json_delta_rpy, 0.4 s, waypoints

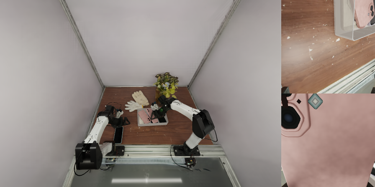R 244 -55 114, -18 55 -82, 41 -71 -57, 74. L 180 206 123, 8 -60 -79, -3 -80 60, 94. Camera -132 59 893, 65 1 -76, 0 -100 -1

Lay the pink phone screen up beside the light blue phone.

{"right": {"position": {"x": -12.0, "y": 35.0, "z": 45.2}, "rotation": {"roll": 25.2, "pitch": 3.5, "yaw": -1.9}, "grip": 0.60}, "left": {"position": {"x": 29.4, "y": -48.8, "z": 43.1}, "rotation": {"roll": -24.5, "pitch": -8.0, "yaw": -0.3}, "grip": 1.00}}
